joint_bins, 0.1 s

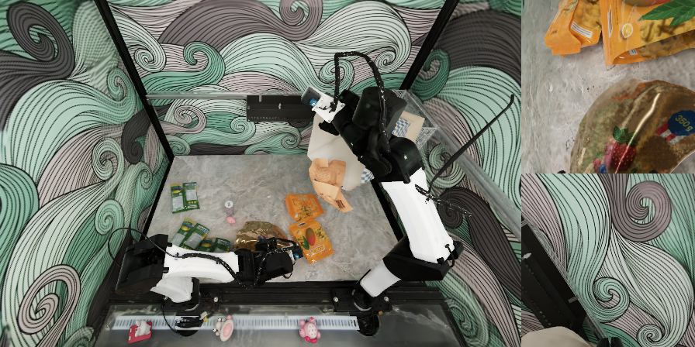R joints 36 93 134 -42 26 -60, 358 -119 601, 98 19 0, 10 -49 87, 3. L joints -81 79 43 -19 -42 14, 153 5 128, 72 -33 -62, -70 -27 -66, 45. Camera -153 60 887, 65 0 -76, 0 -100 0

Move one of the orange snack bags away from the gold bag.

128 128 128 128 128 128 0 134 136 139 126 143 125 100
